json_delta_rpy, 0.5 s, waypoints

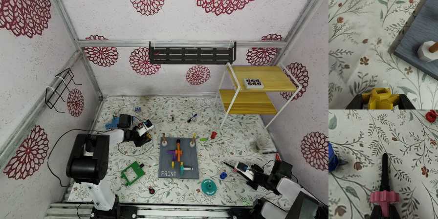R 198 -302 25, 55 45 -70, 80 -52 30, 12. L 376 188 52, 35 -60 -72, -86 -51 1, 39. Camera -74 76 833, 65 2 -76, 2 -100 -1

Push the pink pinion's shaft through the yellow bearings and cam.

{"right": {"position": {"x": -5.1, "y": 4.9, "z": 11.9}, "rotation": {"roll": 1.5, "pitch": 2.0, "yaw": 0.2}, "grip": 0.00}, "left": {"position": {"x": -8.0, "y": -7.8, "z": 5.7}, "rotation": {"roll": 3.4, "pitch": -4.8, "yaw": -1.2}, "grip": 0.00}}
